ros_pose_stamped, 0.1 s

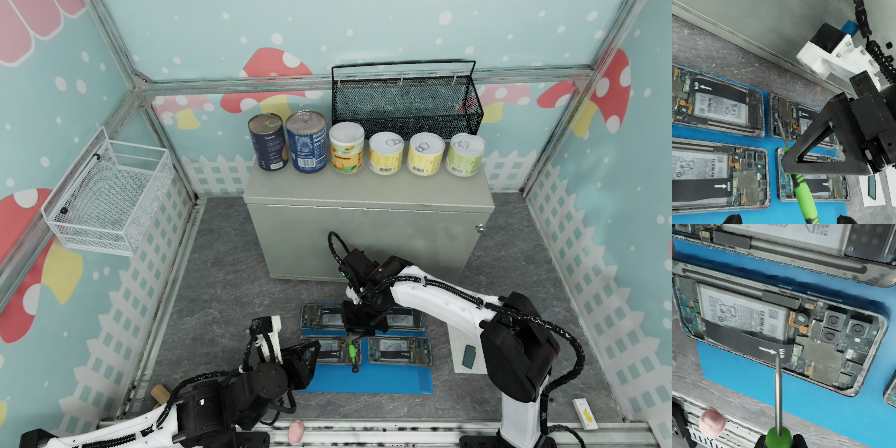R 223 26 93, -20 37 -91, 6 -92 -39, 10. L 166 117 173, 74 -49 -46, -10 -76 64, 39. Camera -91 35 908, 62 3 -78, 2 -100 -3
right_pose: {position: {x: 0.2234, y: 0.0264, z: 0.0931}, orientation: {x: -0.975, y: -0.051, z: 0.091, w: 0.194}}
right_gripper: {position: 0.0097}
left_pose: {position: {x: 0.1655, y: 0.1175, z: 0.1726}, orientation: {x: 0.849, y: 0.095, z: 0.398, w: 0.335}}
left_gripper: {position: 0.0391}

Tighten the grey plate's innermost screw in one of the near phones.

right_pose: {position: {x: 0.2435, y: 0.0352, z: 0.1185}, orientation: {x: -0.964, y: 0.063, z: 0.083, w: 0.245}}
right_gripper: {position: 0.0000}
left_pose: {position: {x: 0.1673, y: 0.1148, z: 0.1683}, orientation: {x: 0.826, y: 0.160, z: 0.413, w: 0.349}}
left_gripper: {position: 0.0400}
